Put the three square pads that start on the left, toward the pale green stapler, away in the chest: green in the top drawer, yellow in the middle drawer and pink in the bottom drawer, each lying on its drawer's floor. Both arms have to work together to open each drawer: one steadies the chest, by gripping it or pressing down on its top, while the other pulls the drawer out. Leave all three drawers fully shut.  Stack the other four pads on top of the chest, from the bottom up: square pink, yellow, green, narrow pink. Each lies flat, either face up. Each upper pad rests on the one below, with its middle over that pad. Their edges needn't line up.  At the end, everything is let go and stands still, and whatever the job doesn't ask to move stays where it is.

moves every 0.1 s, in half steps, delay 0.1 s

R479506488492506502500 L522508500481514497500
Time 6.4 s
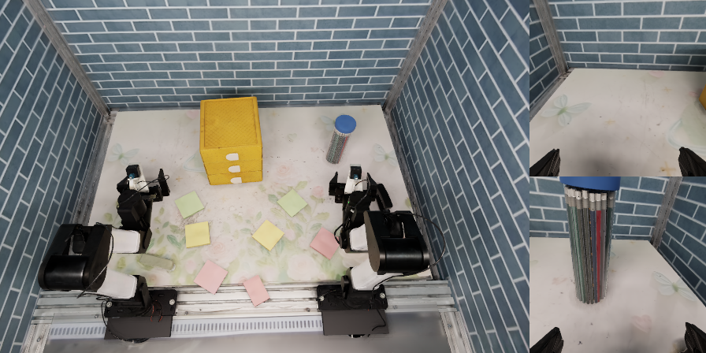C560 R572719376518520596598486485093 L406715376486520597599502514093

R458514476483512503500 L542514499460528495500
R415496469485508504500 L563472511457540493500
R395480466488508504500 L573440520458548491500
R381466468491506503500 L580428520456552494500
R379456476492508504500 L584428518452556496500
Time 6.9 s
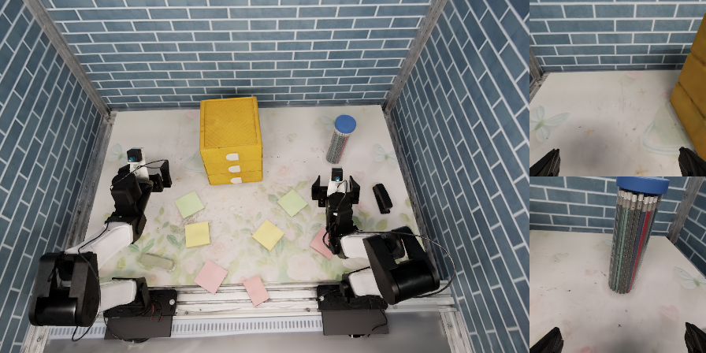C560 R554716372513525596599487491093 L414702381503529596600500497093

R377458475494508506500 L590428517451558501500
R377458475494506506500 L594426518452558504500
R375462474492506504477 L602444521453558509500
R373464477491504503477 L609460518453558512500
R368466478491502503487 L620484516456558516500
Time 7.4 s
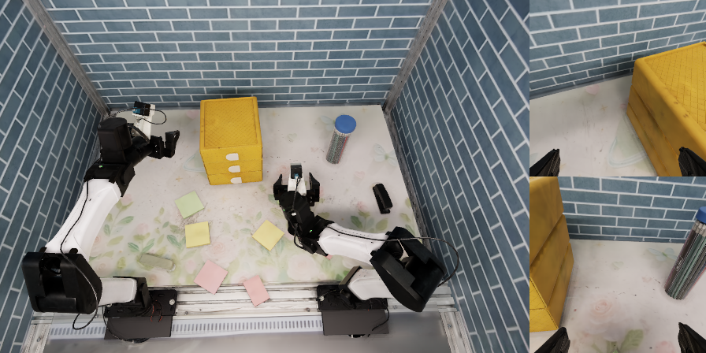C560 R521706368503527596600492499077 L430677392531545584594498466093

R368466478492500502500 L624498516458558520500
R361468484492498504500 L632518519461558522500
R358466489492496504500 L635532521465556523500
R375470507494496506500 L621538524473546518500
R394474520497496505500 L607538527483538515500
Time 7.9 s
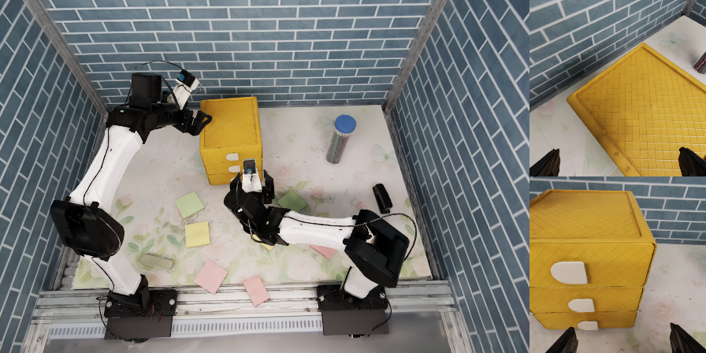C560 R489697365493531595600497508071 L456673403550562560577499436093

R444488518 L564528512486524510500
R476496508 L528518497491514506500
R496500499 L507510486492508504500
R496496499 L503504485494506501500
R496496499 L502500489497506501500
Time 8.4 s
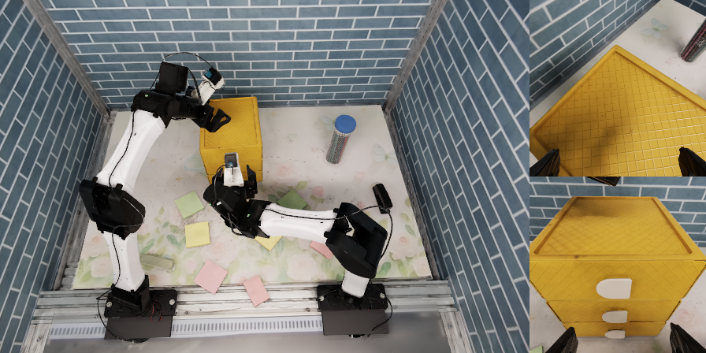C560 R479696368492532595600498509071 L467677406553568550569499428093

R496494499 L503498492
R494494501 L503496495
R494496501 L504496498
R496500499
R498504499
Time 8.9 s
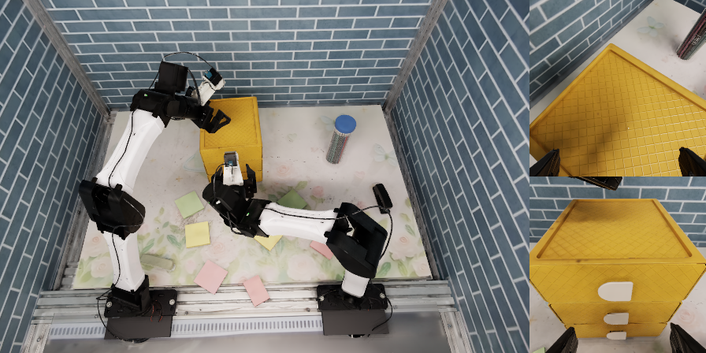C560 R479695368492532595600499509071 L467676405555568549567499426093

L502506501
L502506501
L499506502
L499506502
L499506502
L502506501
L502506501
L499506502
L499504502
hold
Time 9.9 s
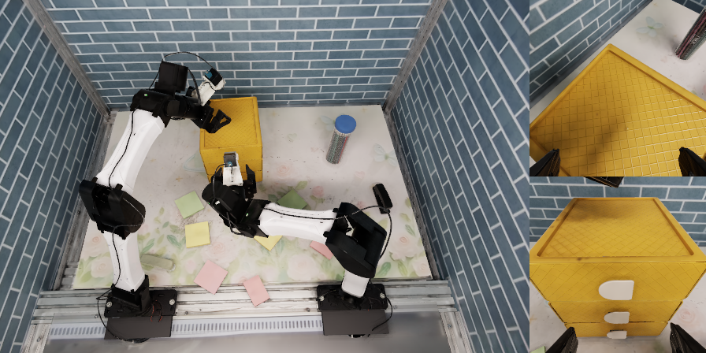C560 R479695368492532594600498509071 L467676405555568548567499426093

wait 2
R497508522 L497518512
R491514545 L494532523
R490518561 L495544521
R493512568 L494548515
R494500559 L496538509
R491494549504496505500 L499518509507500497500
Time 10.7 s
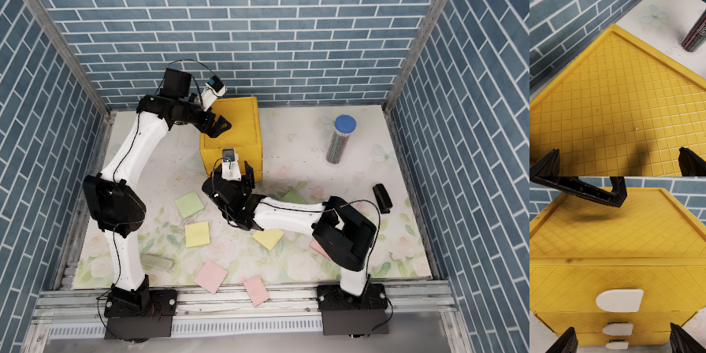C560 R477700375493534594600497508071 L467687406554571545567496426093

R490490532504496505500 L499496509511500495500
R495488521 L496504499505500496500
R497488512 L492510490
R499486512 L490520486
R499488512 L490526483
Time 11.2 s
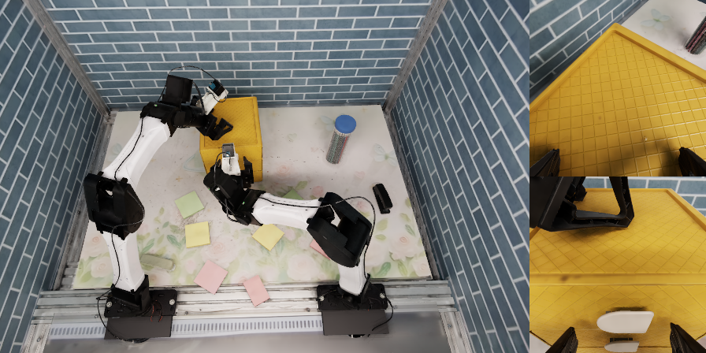C560 R476701379492533594600498509071 L467689409556567549566500425093

R499488512 L489532481493498503500
R500490510 L487538479489498505500
R503494507 L487542479488496507500
L486548478487496508500
L485554476486496510500
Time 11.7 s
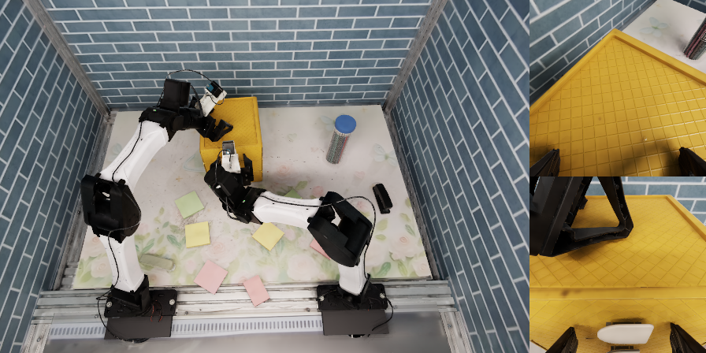C560 R476699380491532594600499510071 L467689409559563551566500425093

L482554476484496509500
L481554478483496510500
L483554479481496511500
L484554477479496513500
L484554477479496513500
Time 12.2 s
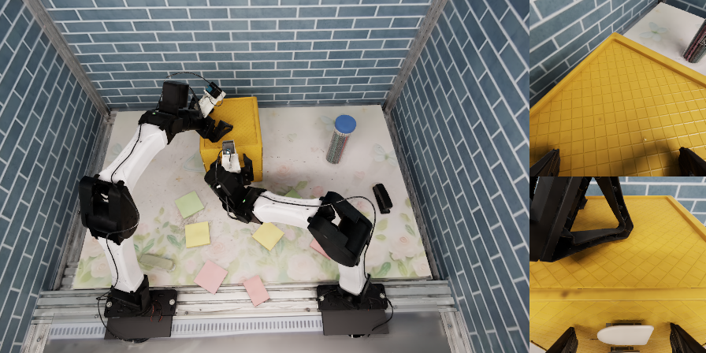C560 R476699380491532594600499510071 L467689409560560553566501425093

L481554478479496513500
L483552479479496513500
L483552479479496513500
L484554477479496513500
R500502500498500499460 L483552479479496513500
R500502500498500499460 L483552479479496513500
R500502500498500499478 L483552479479496513500
R498502499500498500495 L483552479481496514500
R498500499500498500494 L483552479481496514500
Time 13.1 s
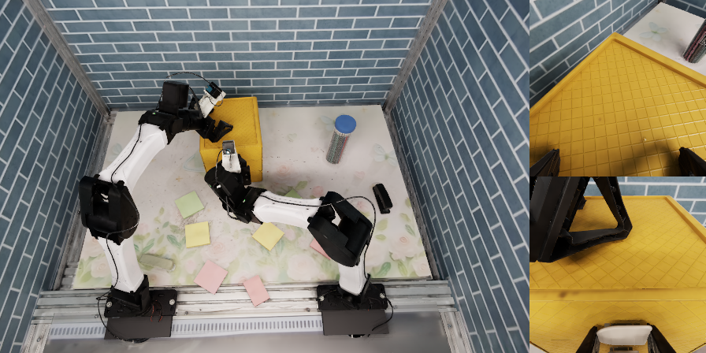C560 R476699380491532594600499509037 L467689409560560553566501425093

R498502499500500500494 L483554479481496514500
R505502479500502500504 L483552479479496513500
R511504459500504500500 L483552479481496514500
R519504429 L483554479481496514500
R526506401498508499500 L483554479481496514500
R530508388498508499500 L481552478481496514500
R531508386499508497500 L483552479481496514500
R532508384499508497500 L483552479481496514500
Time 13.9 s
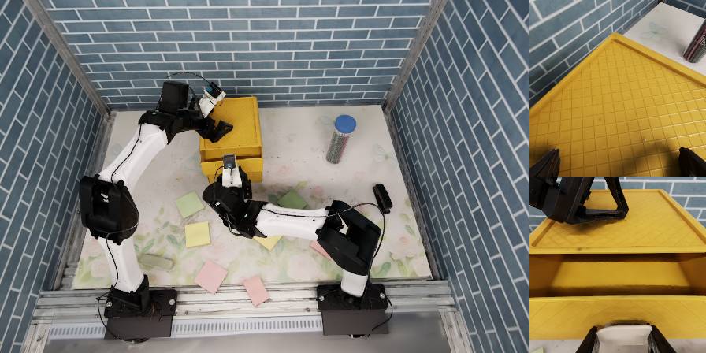C560 R478699367491532594600499509037 L467689409560560553566501425093

R534510385499508497500 L483552479481496514500
R533508390499508497500 L483554479481496514500
R533508394501506496500 L483552479481496514500
R524506410499502497500 L483552479481496514500
R514504425501500498500 L483554479481496514500
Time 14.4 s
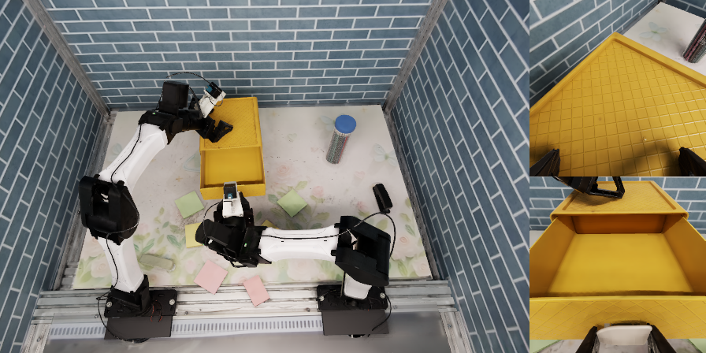C560 R479699346492532595600499509037 L467689408560560553566500425093

R512502453 L483552479481496514500
R511502473 L483552479481496514500
R510502485 L483552479481496514500
R509502490 L483552479481496514500
R508502491 L483552479481496514500
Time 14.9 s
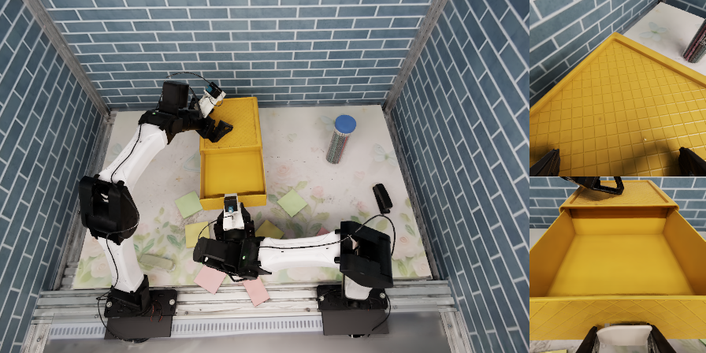C560 R480699340492531595600499509037 L467689408560560553566500425093

R508502491 L483552479481496514500
R507502493 L483552479481496514500
R508502496 L483552479481496514500
R506500499 L483552479481496514500
R504500501 L483552479481496514500
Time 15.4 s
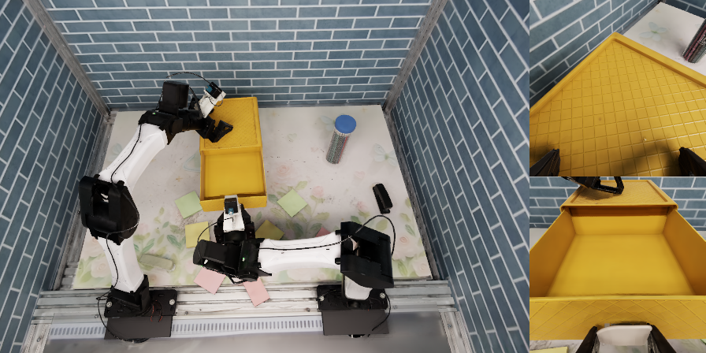C560 R480699339491531595600499509037 L468689408560560553566500425093

R504500501 L483554479481496514500
R504500501 L483552479481496514500
R503500502 L483552479481496514500
R503502502 L483552479481496514500
L483552479481496514500
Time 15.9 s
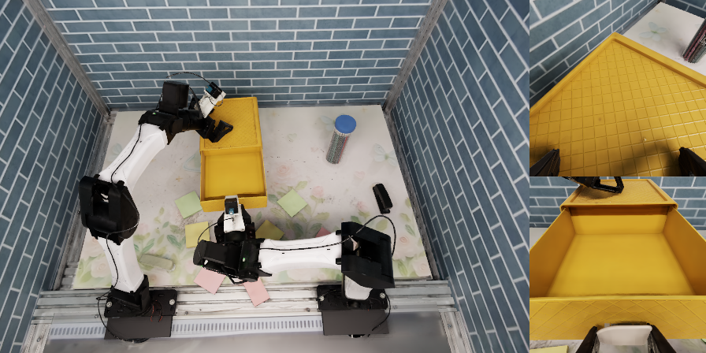C560 R480699338491531595600500509037 L468689408560560553566500425093

L483552479481496514500
R503500499500500500533 L480522472476496515500
R502500501500500500533 L479492467470496516500
R500498500500500500521 L483472472471498514500
R493490503 L492456480479500510500
R492488502 L481432470492508504500
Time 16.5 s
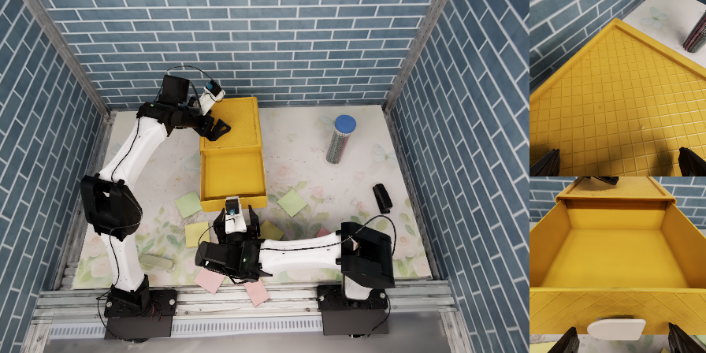C560 R481701338492532594599497509069 L466688407555569547567496426093

R493488503 L467414456500514500500
R493488500 L438422424505520496500
R494488501 L411426403507522493500
R494490501 L393444384512522493500
R496490502 L395458381516522494500
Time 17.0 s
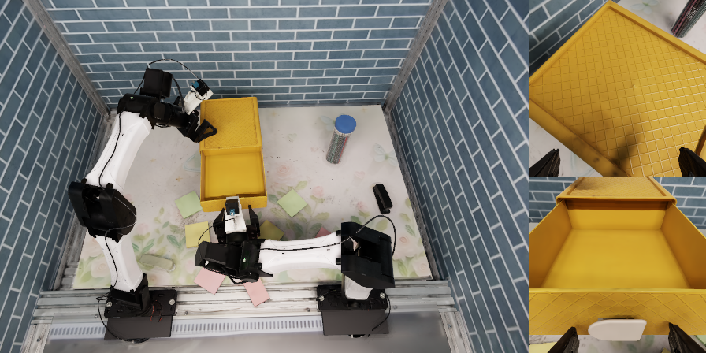C560 R481701338492532594600497509069 L454682398557573539563493423093

R496492502 L411500389517522497500
R497494501 L423536402516520498500
L442570422515516503500
L452584439518514505500
L466590453520512509500
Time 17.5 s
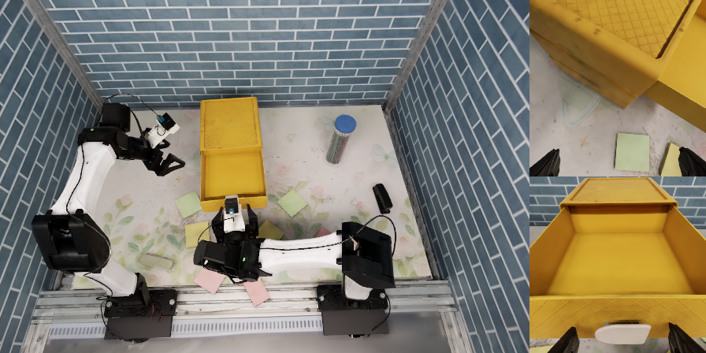C560 R480699338491532594600499509069 L434695375558574533559490420093

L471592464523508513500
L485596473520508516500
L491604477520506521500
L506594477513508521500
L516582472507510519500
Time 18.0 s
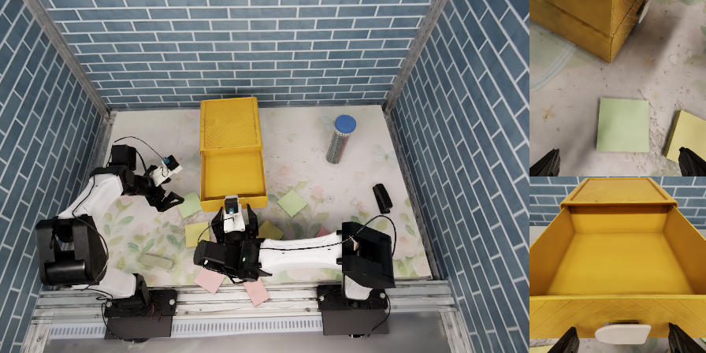C560 R480699338491532594600499510069 L430724361553580527556491418093

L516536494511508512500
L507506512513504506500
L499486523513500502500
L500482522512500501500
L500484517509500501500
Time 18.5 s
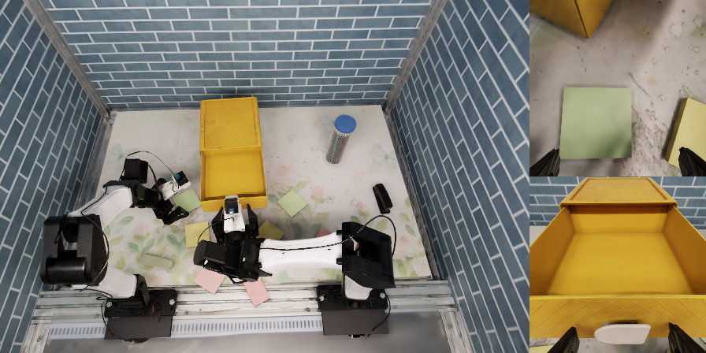C560 R480699338491532594600499510069 L432733357549583525553494415093

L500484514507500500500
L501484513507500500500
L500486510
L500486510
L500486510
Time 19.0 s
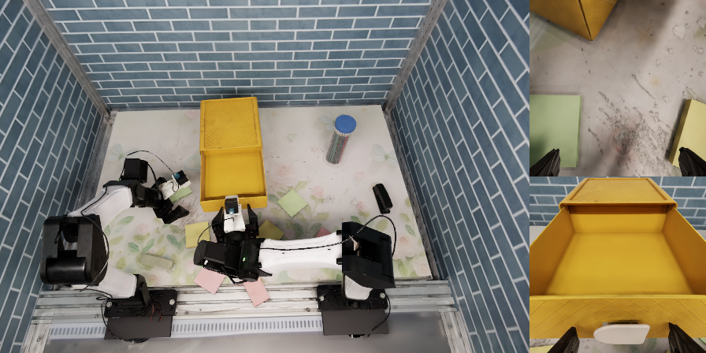C560 R480699338492532594600499509069 L432733358549583527553496415093

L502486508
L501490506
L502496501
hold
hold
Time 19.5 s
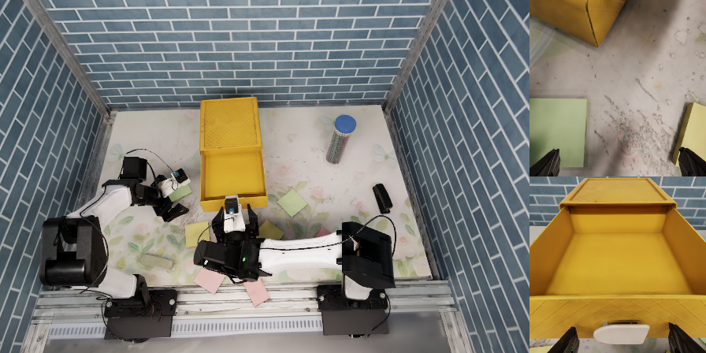C560 R480699338492532594600499509069 L432731359549582529553498415093

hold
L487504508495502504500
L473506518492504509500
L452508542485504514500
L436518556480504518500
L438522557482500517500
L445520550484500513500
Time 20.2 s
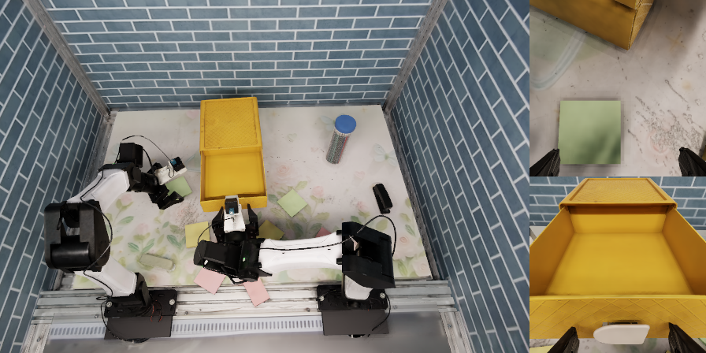C560 R480699338492532594600499509069 L426729370544585528552501415093

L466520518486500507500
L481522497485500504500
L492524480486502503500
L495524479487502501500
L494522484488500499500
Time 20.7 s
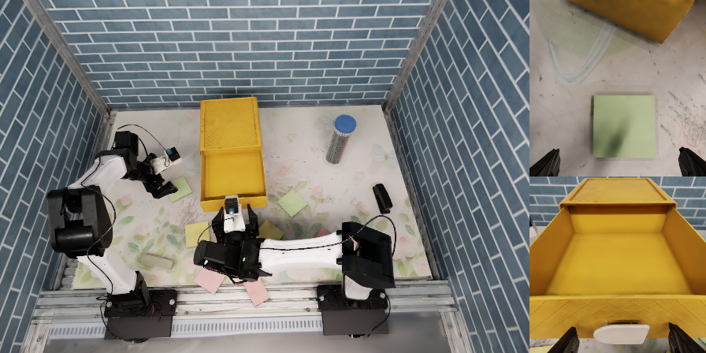C560 R480699338492532594600499509069 L421729377541587527552502415093

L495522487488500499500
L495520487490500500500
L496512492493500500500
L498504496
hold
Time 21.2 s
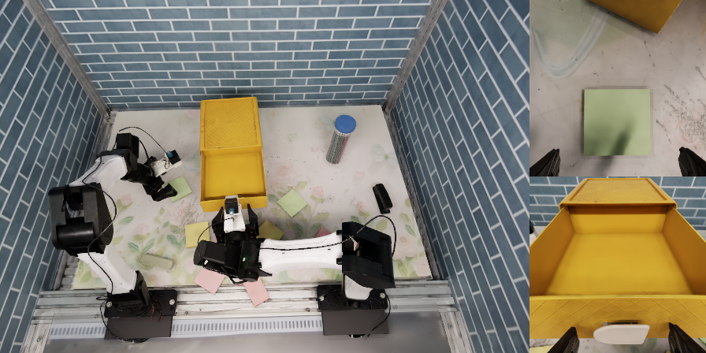C560 R480699338492532594600499509069 L421732375541589522552498415093

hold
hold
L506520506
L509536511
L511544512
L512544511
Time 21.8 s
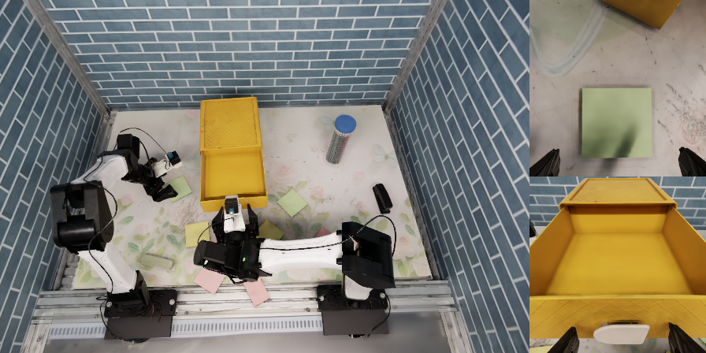C560 R480699338492532594600499509069 L420734375541589521552496415093

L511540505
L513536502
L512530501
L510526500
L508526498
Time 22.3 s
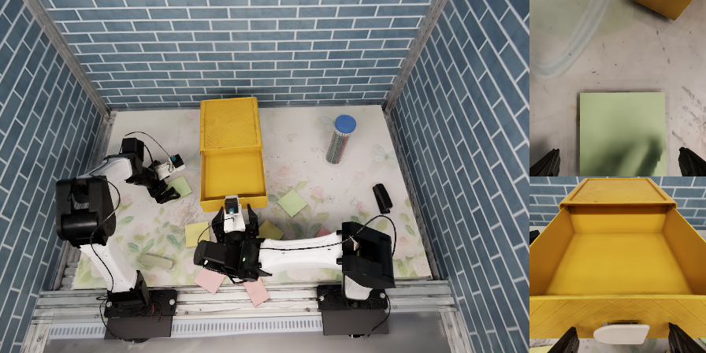C560 R480699338492532594600499509069 L421740376541589522552497414093

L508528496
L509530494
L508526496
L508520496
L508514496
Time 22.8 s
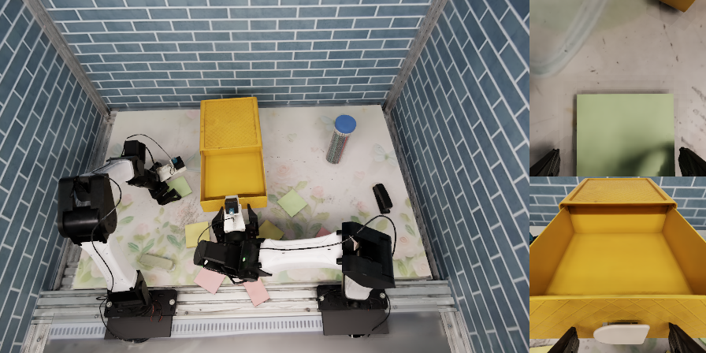C560 R480699338492532594600499509069 L421743377540589522552498414093

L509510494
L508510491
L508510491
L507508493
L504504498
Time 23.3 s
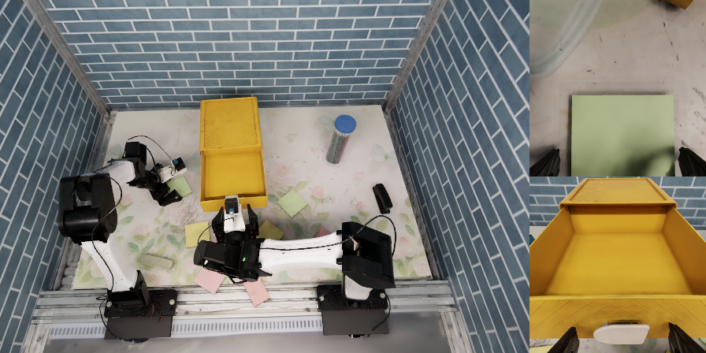C560 R480699338492532594600499509069 L422745376541589522552497415093

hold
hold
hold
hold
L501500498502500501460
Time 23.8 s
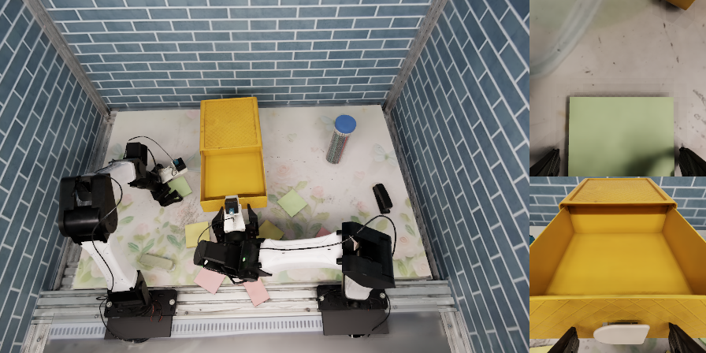C560 R480699338492532594600499509069 L422745376541589522553497415093

L501498498502500501460
L501498498500500500460
L499498497500500500460
L499498497500500500460
L499498497500500500460
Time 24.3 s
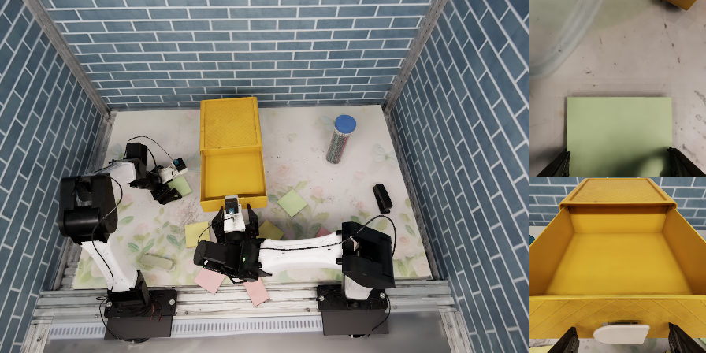C560 R480699338492532594600499509069 L422745376540589523553498415076

L501476488496500499490
L502454479491500499490
L504428476491504499490
L506404480492506497490
L507366486500512493490
L510340478501520488490
L517322468503524485490
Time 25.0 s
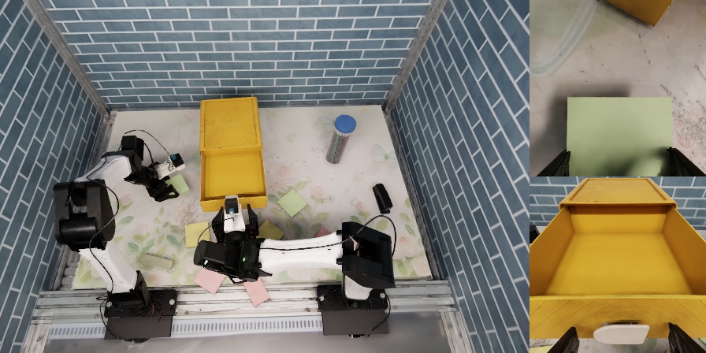C560 R480699338492532594600499509069 L422733373541590517551493414076

L524312461502528482490
L530316452500526483490
L536318450498524482490
L557330452497520486490
L575340454497518486490
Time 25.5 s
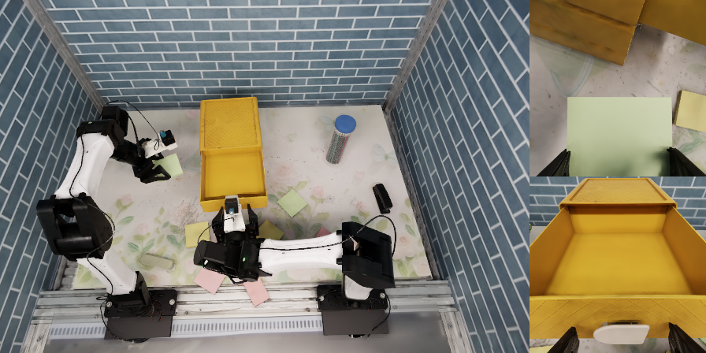C560 R480699338492532594600499509069 L425699372547587516539496408076

L610370459498516492490
L629400466496512495490
L646444473491506499490
L648470484492500504490
L648500491494498508490
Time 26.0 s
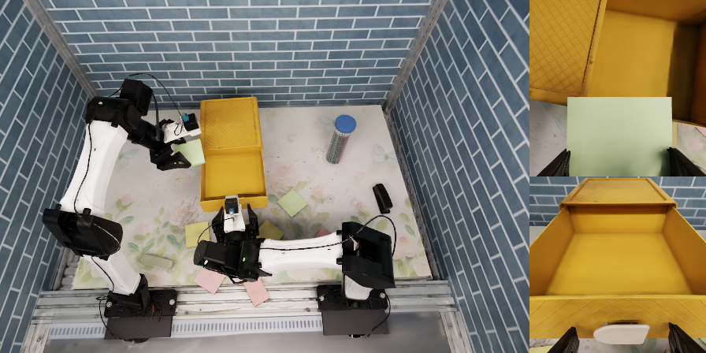C560 R480699338492532594600499509069 L451677367551585513525500403076

L648512499498498511490
L627528501499500509490
L609536503500504507490
L561524510
L527506518506496499490
